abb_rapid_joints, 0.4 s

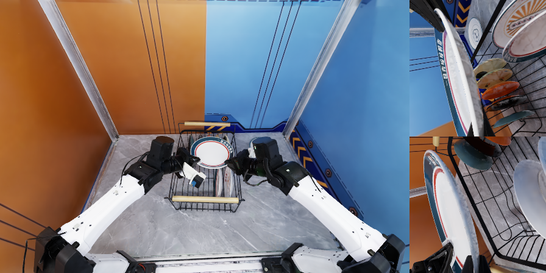R joints 28 72 69 -33 -16 83, 306 -84 292, 55 62 -56, -44 -36 -83, 4. L joints -31 79 69 -22 21 102, 326 41 289, 50 -72 -48, -29 39 -88, 6. Camera -99 34 852, 70 -4 -71, -4 -100 1
T_ROB_R: MoveAbsJ [28.3,72.1,69.3,-33.3,-16.3,83.5], vmax, fine, tool0;
T_ROB_R: g_MoveTo 3.8;
T_ROB_L: MoveAbsJ [-30.6,78.5,69.5,-21.8,21.1,101.6], vmax, fine, tool0;
T_ROB_L: g_MoveTo 5.7;

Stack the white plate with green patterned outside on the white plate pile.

T_ROB_R: MoveAbsJ [28.3,72.1,69.6,-33.8,-16.1,83.0], vmax, fine, tool0;
T_ROB_R: g_MoveTo 0.0;
T_ROB_L: MoveAbsJ [-30.6,78.8,70.0,-22.4,21.1,101.6], vmax, fine, tool0;
T_ROB_L: g_MoveTo 29.9;
